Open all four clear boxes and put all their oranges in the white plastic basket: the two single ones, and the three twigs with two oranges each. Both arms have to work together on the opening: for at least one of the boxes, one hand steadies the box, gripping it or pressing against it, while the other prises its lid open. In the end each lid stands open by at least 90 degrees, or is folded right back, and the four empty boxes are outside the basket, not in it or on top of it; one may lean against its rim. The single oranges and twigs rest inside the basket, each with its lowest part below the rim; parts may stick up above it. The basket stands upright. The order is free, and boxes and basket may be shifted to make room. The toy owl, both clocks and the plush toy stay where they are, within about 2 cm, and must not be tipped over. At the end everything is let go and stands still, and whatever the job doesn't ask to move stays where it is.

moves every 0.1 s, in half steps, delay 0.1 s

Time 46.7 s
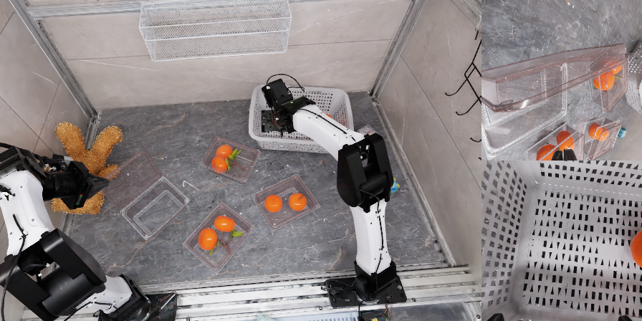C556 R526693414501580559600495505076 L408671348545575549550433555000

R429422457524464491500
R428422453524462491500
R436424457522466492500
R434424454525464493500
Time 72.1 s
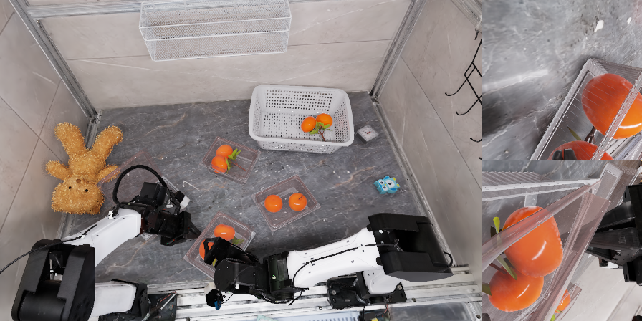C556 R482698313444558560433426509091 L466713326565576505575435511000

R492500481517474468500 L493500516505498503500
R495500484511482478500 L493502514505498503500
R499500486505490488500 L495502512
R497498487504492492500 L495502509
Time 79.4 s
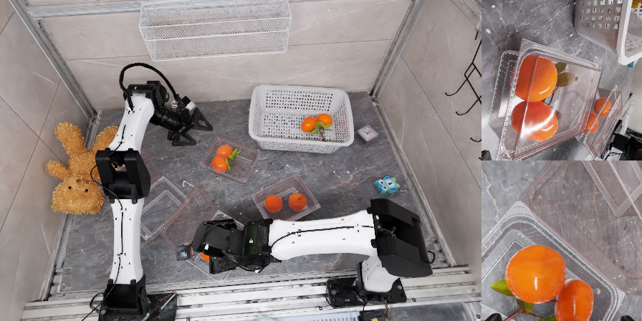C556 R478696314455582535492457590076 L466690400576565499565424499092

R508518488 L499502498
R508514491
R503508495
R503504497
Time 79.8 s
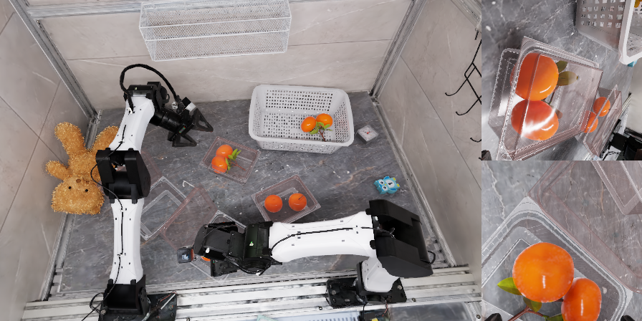C556 R479698313456583534492458590076 L466690400576565498565424500092

hold
hold
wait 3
R501502502491498505495
R503504503482496510495
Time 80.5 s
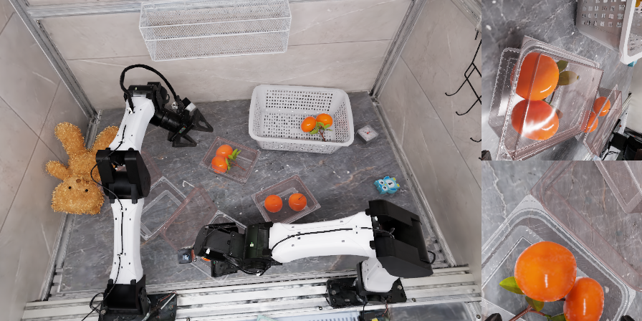C556 R479698313456583534492459591075 L466691400576565498565424500092

R487518513480496511500
R469522522485496513500
R462522523492496512500
R467532514496494508500
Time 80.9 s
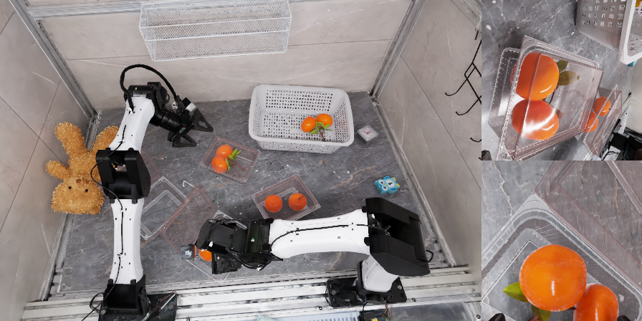C556 R478702313453584526493466594072 L466691400576565498565424500092

R479532509499496506500
R486530511
R489528512
R492530512
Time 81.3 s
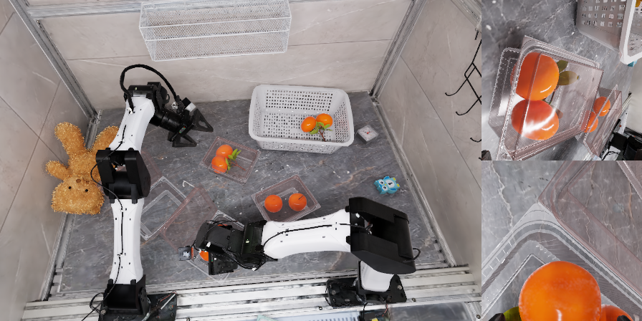C556 R475708314451584524492468594072 L466691400576565498565424500092

R495528512503498503505
R495528512501498502505
R495520512
R496518511
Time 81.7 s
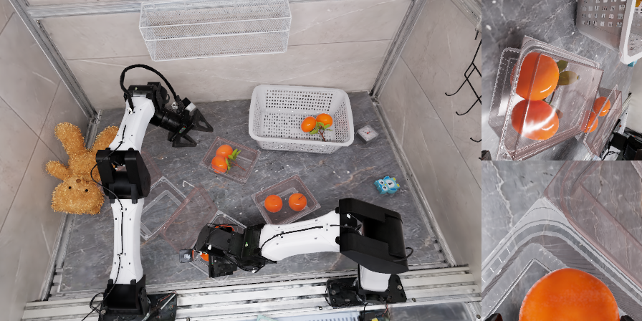C556 R474713314449583524492468594076 L466691400576565498565424500092

R503518510
R508520509
R509518508501500494495
R510518510501500494495
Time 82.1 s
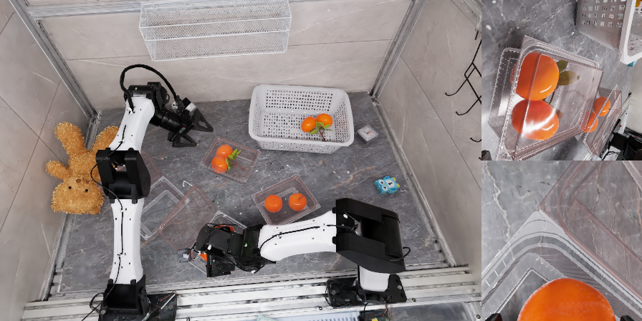C556 R473713314448582524493467594074 L466691400576565498565424500092

R510518510501500494492
R512516508501500494492
R510514510501500494492
R508508506502500496492
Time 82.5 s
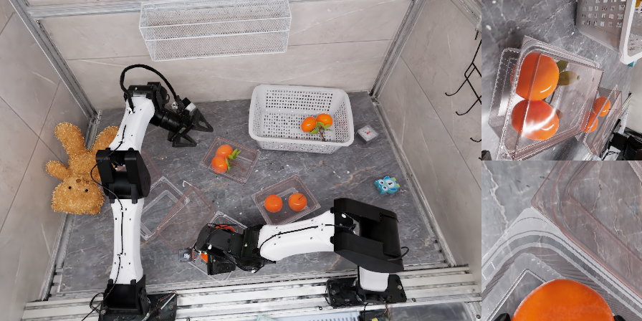C556 R474715315449582524492467594063 L466691400576565498565424500092

R505506503500500497492
R504504502500500497492
R503502500499500498492
R503500500500500500492
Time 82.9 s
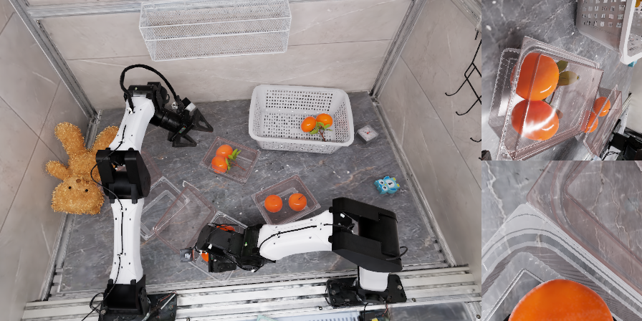C556 R474715315450583524492467594054 L466691400576565498565424500092

R503500500500500500492
R502498499500500500495
R500498500500500500495
R497492503500500500506
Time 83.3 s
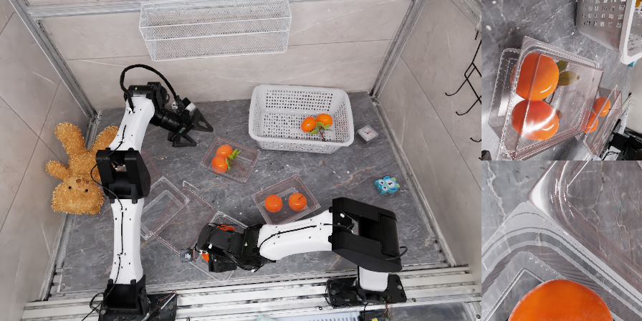C556 R474716315450583524491467594053 L466691400576565498565424500092

R494484505
R489464509
R485444510
R479416509
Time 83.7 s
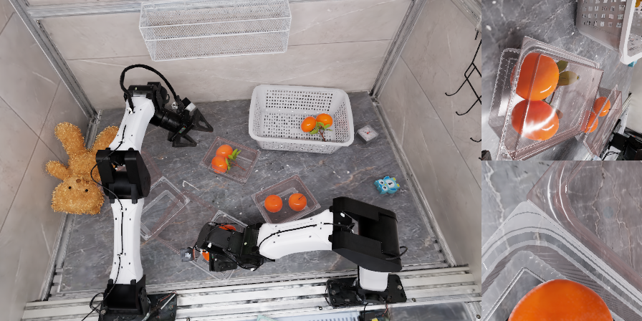C556 R475715316453585524491468594053 L466691400576565498565424500092

R477392506501500507500
R478384502500498510500
R484382500502498512500
R489408499502498512500
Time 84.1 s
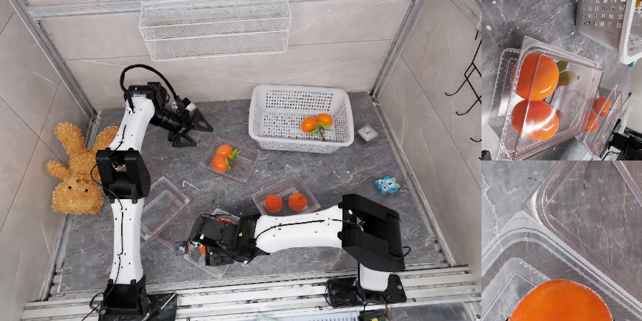C556 R473706317454586524491469594053 L466691400576565498565424500092

R490436498502498509500
R490456498502500509500
R486458499502500509500
R482456500503500513500
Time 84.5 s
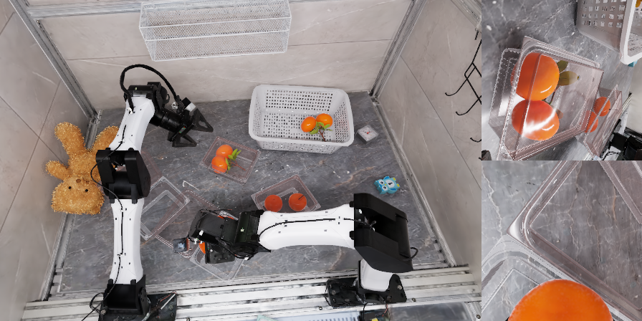C556 R475702317455586524490469595053 L466691400576565498565424500092

R480454501503498513500
R480458501503498513500
R483464501503498513500
R489478499502500509500
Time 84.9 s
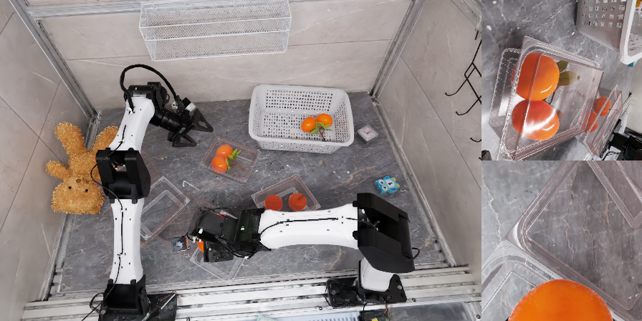C556 R473698317452584524491468594053 L466691400576565498565424500092

R494492499
R496500501
hold
hold
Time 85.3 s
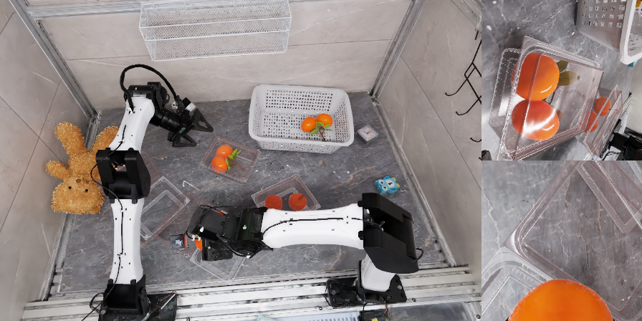C556 R472696317450583524492467594053 L466691400576565498565424500092

hold
hold
R500504500
R502504499
